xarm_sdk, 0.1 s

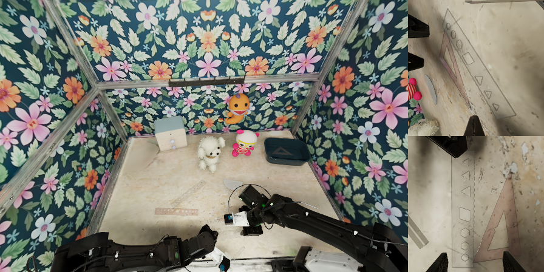R 150 -106 56, 0 35 -94, 100 3 1, 54. L 127 5 45, 45 -59 -67, -48 47 -74, 0. Camera -47 37 824, 69 0 -73, -3 -100 -3
right.set_servo_cartesian([149.7, -105.9, 56.0, 179.3, -20.7, 92.2])
right.set_gripper_position(498)
left.set_servo_cartesian([126.5, 5.0, 44.8, -132.2, -4.0, -138.6])
left.set_gripper_position(0)

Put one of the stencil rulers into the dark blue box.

right.set_servo_cartesian([140.2, -92.1, 60.2, 179.2, -23.3, 90.9])
right.set_gripper_position(493)
left.set_servo_cartesian([126.5, 5.1, 44.7, -132.1, -3.9, -138.6])
